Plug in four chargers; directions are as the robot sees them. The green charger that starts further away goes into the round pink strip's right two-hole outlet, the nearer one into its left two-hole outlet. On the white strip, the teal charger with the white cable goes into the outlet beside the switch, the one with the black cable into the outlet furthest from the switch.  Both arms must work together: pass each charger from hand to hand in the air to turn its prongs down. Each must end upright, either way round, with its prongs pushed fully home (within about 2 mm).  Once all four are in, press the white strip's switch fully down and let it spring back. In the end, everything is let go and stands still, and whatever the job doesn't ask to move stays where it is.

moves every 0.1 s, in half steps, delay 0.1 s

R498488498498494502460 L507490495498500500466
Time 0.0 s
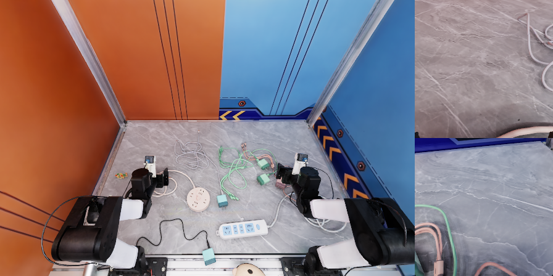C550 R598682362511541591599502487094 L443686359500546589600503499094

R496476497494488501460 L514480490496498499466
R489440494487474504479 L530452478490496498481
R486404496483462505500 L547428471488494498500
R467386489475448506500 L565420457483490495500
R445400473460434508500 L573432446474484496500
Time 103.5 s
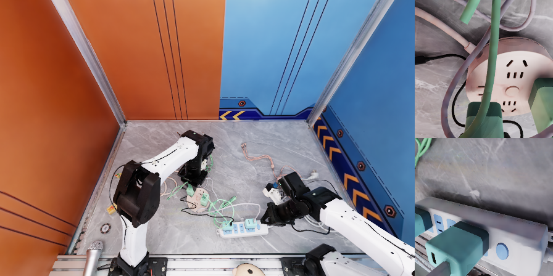C550 R553682300446584496584554504000 L486679330490597477591499459025

R504518476488500496500 L499498496
R509520471488498496500
R509520469486498496500
R511520469487496494500
R509518471488496496500
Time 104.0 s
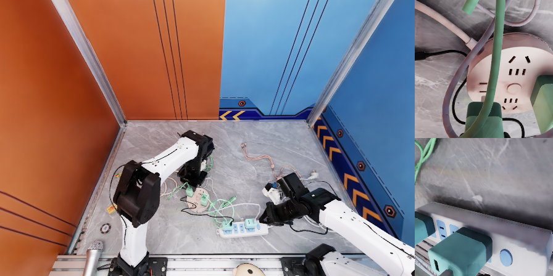C550 R553683300446584496584554503000 L486679330490597477591500459025

R508512477490496497500
R505508483492498497500
R502504488
R501502494
hold
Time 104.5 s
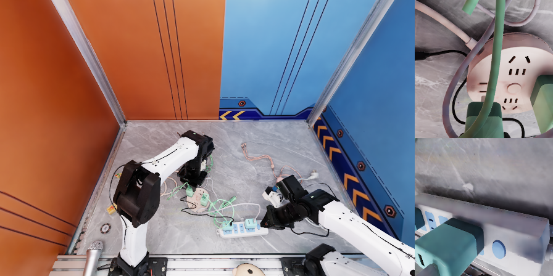C550 R554685297448585492585552502000 L486679330490597477591500459025

hold
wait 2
L500504502
L500510502
L500516502
L499516504
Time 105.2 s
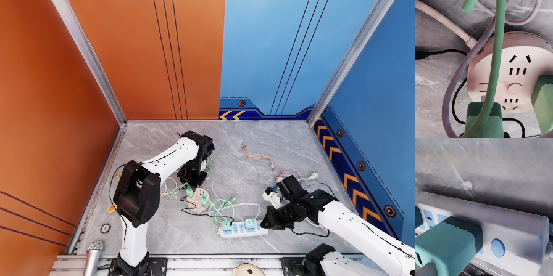C550 R554685297448585492585552502000 L486680329489597476591500459025

L501514508
L502514510
L502512510
L503510509
L501508508
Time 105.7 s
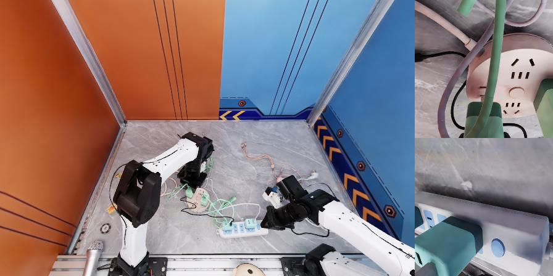C550 R554685297448585492585552502000 L486681329490597476591500459025

L501508506
L501508506
L501508506
L501506506
L501504504
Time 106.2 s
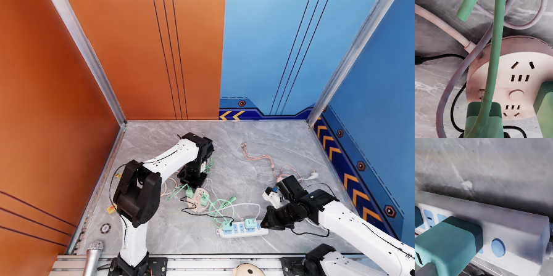C550 R554685297448585492585552502000 L486682330490597477591500459025

L500504502
hold
hold
hold
hold
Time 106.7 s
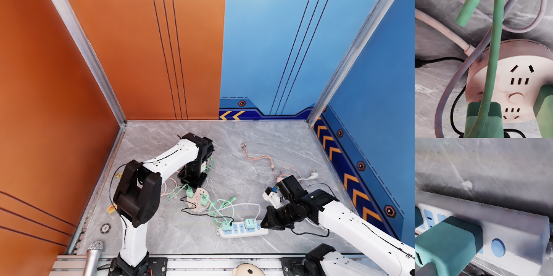C550 R554685297448585492585552502000 L486682330490597478591499459025

L500506500
L500512500
L500514500
L500518500
L502520502
L502518502
L502520502
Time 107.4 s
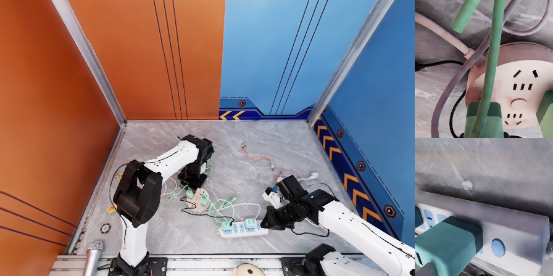C550 R554685297448585492585552502000 L486684330490597478591500459025

L501522504
L501522504
L501524504
L503528507
L503532507
L503536507
L503542507500502502490
L503544509
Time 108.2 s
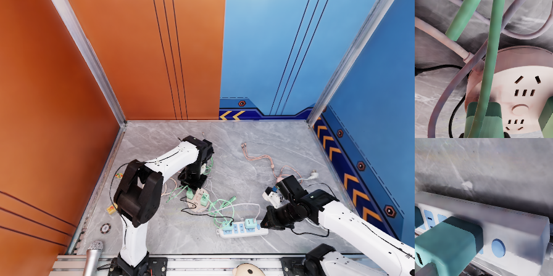C550 R554685297448585492585552502000 L486685330490597478591500459025

L504548511
L504548511
L504548511
L506552513
L506558513
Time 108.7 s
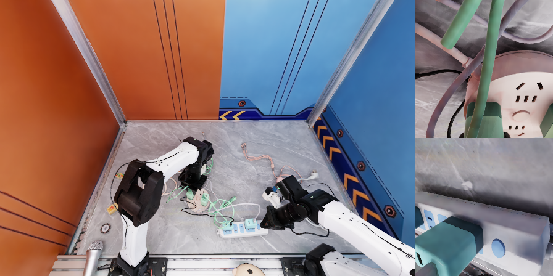C550 R554685297448585492585552502000 L486687330490597478591500458025

L508562515
L500500500500500500490
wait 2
L501504504
R498502500 L502504502500500500520
R498504502 L502504502500500500520
R495512503 L502504502500500500518
R491518503 L502502502
R490520502 L501496504
R489518504 L503488507
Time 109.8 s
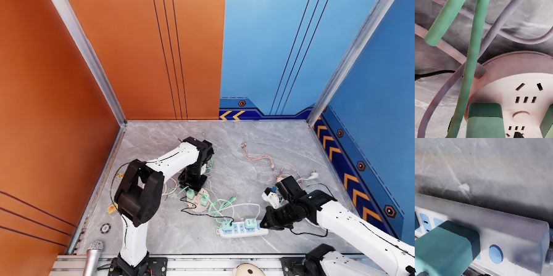C550 R553687297448585491585552502000 L486687330490597478591500458043

R491510507 L508468515
R493506507 L511450522
R495502505 L508428526
L501416522
L493436509
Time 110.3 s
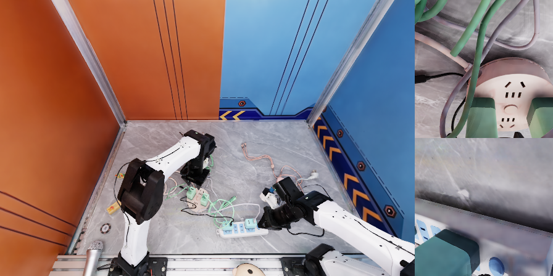C550 R552688298447585492585553502000 L489678336492598481591499458043

L479436507502500498500
L469432505511500496500
L470424514520500491500
L464402523530500486500
L460388524537500483500
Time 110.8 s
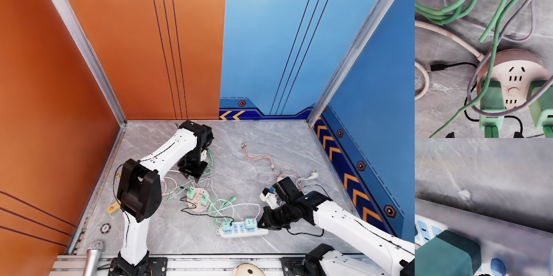C550 R552688298447585492585553502000 L486670338495599485591499458043

L453384527539500484500
L464412521530500488500
L461420518529502492500
L453424513529502494500
L443418514533502495500
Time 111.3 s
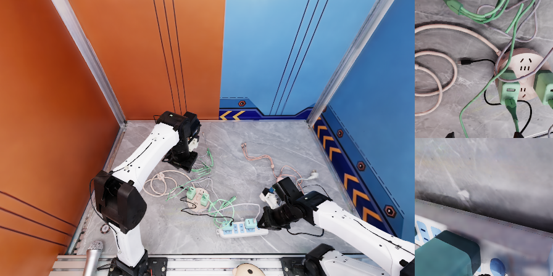C550 R552689298448585492585553501000 L478656341501600500591499459043

L450422512531500495500
L456430509529502496500
L464444511525502498500
L468450511523502497500
L470452512521500497500
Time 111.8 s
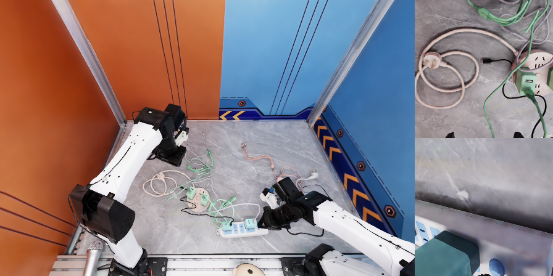C550 R552689298448585492585552501000 L470647343502599511591503459043

L476452510521500497500
L480454509521502497500
L484456510521502497500
L484454510521500497500
L484454510521500497500
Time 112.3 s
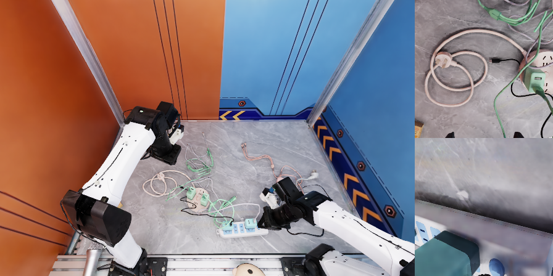C550 R552689298448585492585552501000 L466644343502599515591504458043

L484454512521498497500
L484454512521500497500
L488456510521500497500
L493458509519500497500
L497460510519500497500
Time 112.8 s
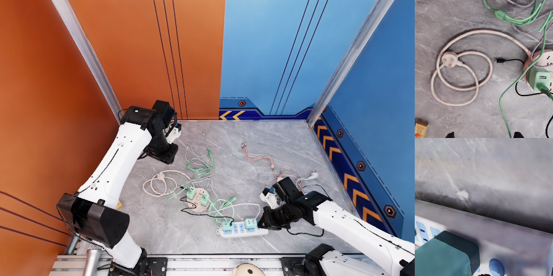C550 R552689298448585492585552501000 L465643343502599516591505458043

L497462510517498496500
L497464510517498496500
L497464510517498496500
L497468508515498496500
L497478508512498498500
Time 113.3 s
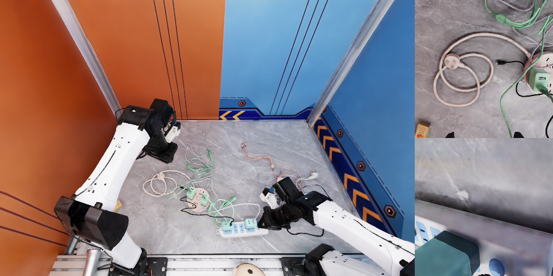C550 R552689298448585492585552501000 L464639343503598521591506459043

L499490508506500499500
L501500508
L501504506
L501506506
L501508504
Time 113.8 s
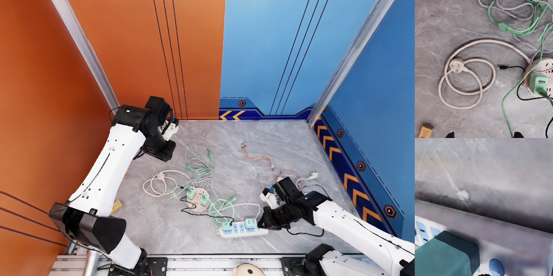C550 R552689298448585492585552501000 L464637344504597525591507460043

L502508502
L502508502
L502508502
L502508502
L502504500
hold
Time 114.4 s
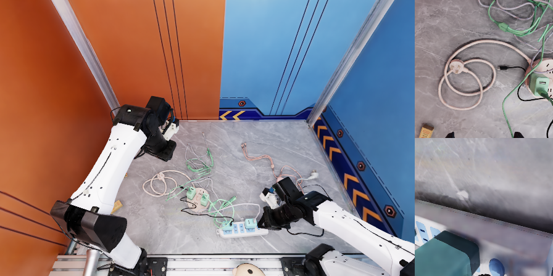C550 R552689298448585492585552501000 L464638344503597524591507459043

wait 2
R500506500
R500512500
R500510502
R502510502
R501510504
R506514501500500498500
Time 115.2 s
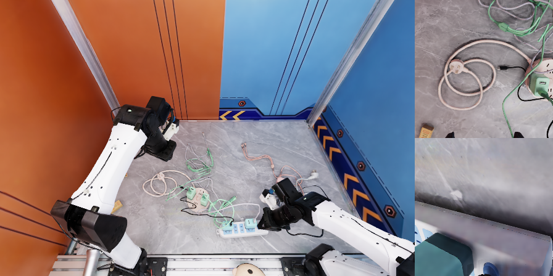C550 R553691297448585491585552502000 L464638344503597524591507459043

R508514499499502496500
R508512499499502494500
R512516498497502491500
R517520495496502489500
R519522495496504489500
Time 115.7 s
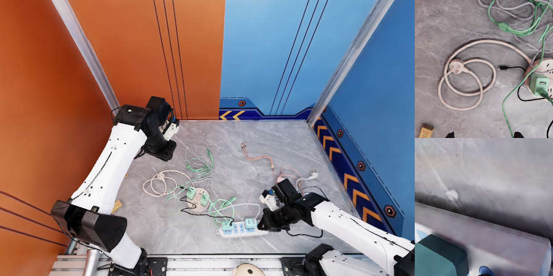C550 R553692297449585490586552502000 L464638344503597524591507459043

R522524491496504487500
R526528488494504485500
R526530486492504485500
R531534484493504481500
R535538481491504478500
R538542479489506478500
R540544478490506476500
R500500500500500500500
R500500500
hold
R504506499
R506500499
R508494499
R512476502
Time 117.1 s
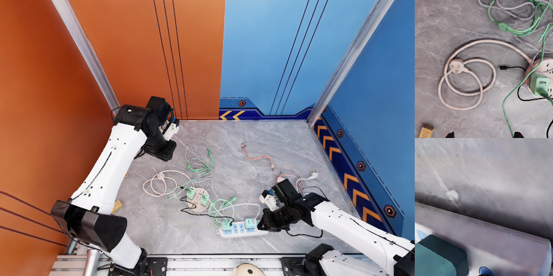C550 R553692297448585491585552502000 L464638344503597524591507459043

R518458503
R531430511498502498540
R539408520498502498540
R552388528500500498526
R559380525
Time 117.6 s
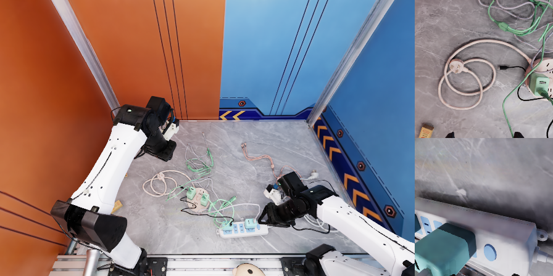C550 R557680302449586493586551501039 L464638344503597524591507459043

R559394513492494499500
R552412502488492500500
R533442485488492502500
R519462479490494502500
R505476479491494503500
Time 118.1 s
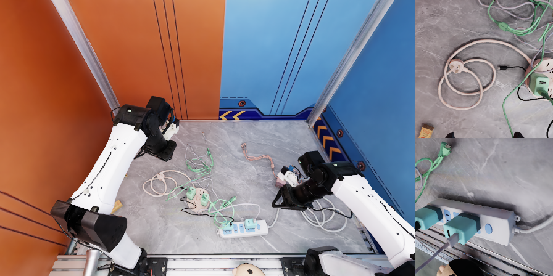C550 R566665308450587493587550503039 L464638344503597524591507459043

R502480484493498503500
R501482494
R501484496
R500484498
R500484500
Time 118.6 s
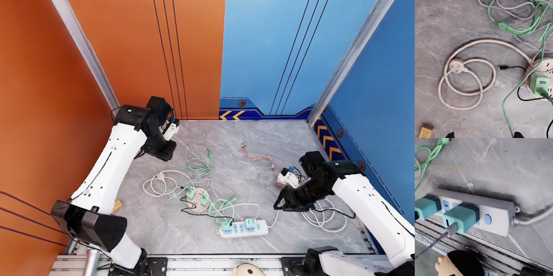C550 R567664306451586490587550503039 L464638344503597524591507459043

R500486500
R498490498
R498496498
hold
hold
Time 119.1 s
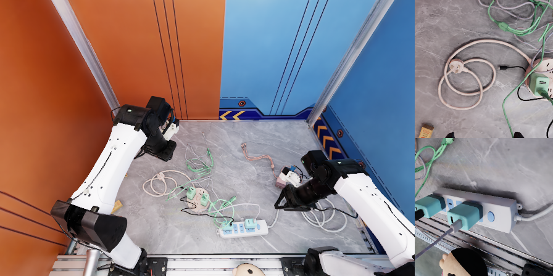C550 R567663306449586490586551502039 L464638344503597524591507459043

hold
hold
hold
hold
hold
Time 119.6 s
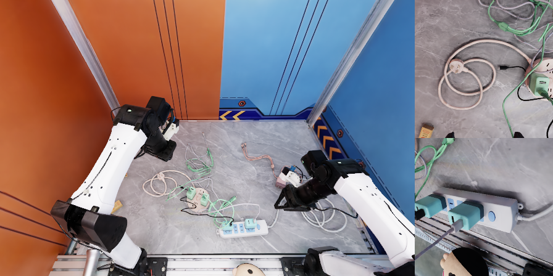C550 R567663306449586490586551502039 L464638344503597524591507459043

hold
hold
hold
hold
hold
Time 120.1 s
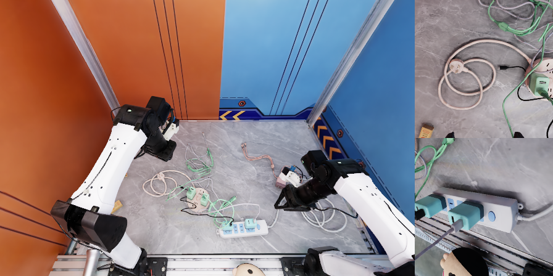C550 R567663306449586490586551502039 L464638344503597524591507459043

hold
hold
hold
hold
hold
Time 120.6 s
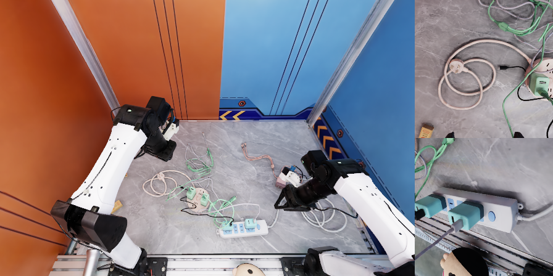C550 R567663306449586490586551502039 L464638344503597524591507459043

done
